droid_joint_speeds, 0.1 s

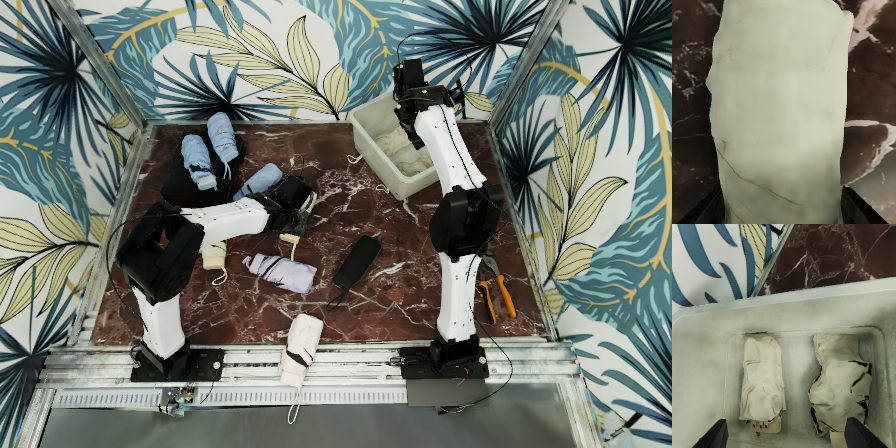R joints 11 126 129 -61 25 69, 543 -273 202, 53 -32 -79, -81 -48 -34, 70. L joints -38 113 70 -23 -11 -21, 366 55 19, 42 -11 -90, -27 -96 -1, 70. Camera -98 -43 881, 47 -2 -88, -1 -100 1

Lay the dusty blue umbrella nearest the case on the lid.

[0.00, 0.00, 0.00, 0.00, 0.00, 0.00, 0.26, 0.00, -0.06, 0.08, -0.12, 0.00, 0.00, 0.25]
